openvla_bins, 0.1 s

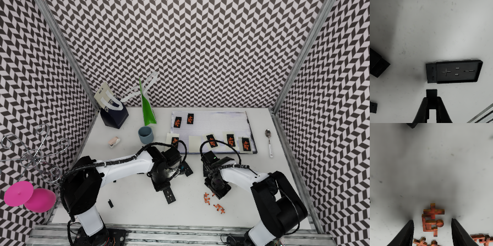R 142 316 863, 2 64 77, 65 58 -50, 46. L -107 285 846, -1 66 75, 40 69 -60, 12. Camera 881, -2 -64 -77

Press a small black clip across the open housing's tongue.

128 128 128 128 128 128 124 130 128 128 128 128 128 12
